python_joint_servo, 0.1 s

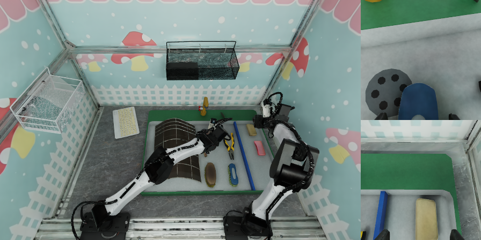R joints -20 106 76 -13 -19 -16, 492 -439 158, 76 3 -64, 4 -100 0, 56. L joints -55 161 144 -31 -31 -30, 460 -183 36, 75 -15 -64, -20 -98 0, 53. Camera -126 -7 878, 64 0 -77, 2 -100 2
right.servo_j([-0.357, 1.848, 1.329, -0.220, -0.323, -0.274])
right.gripper.move(0.056)
left.servo_j([-0.961, 2.809, 2.509, -0.542, -0.548, -0.532])
left.gripper.move(0.053)

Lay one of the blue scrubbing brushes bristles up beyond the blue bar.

right.servo_j([-0.357, 1.854, 1.331, -0.223, -0.324, -0.274])
left.servo_j([-0.960, 2.815, 2.525, -0.557, -0.554, -0.539])
left.gripper.move(0.039)
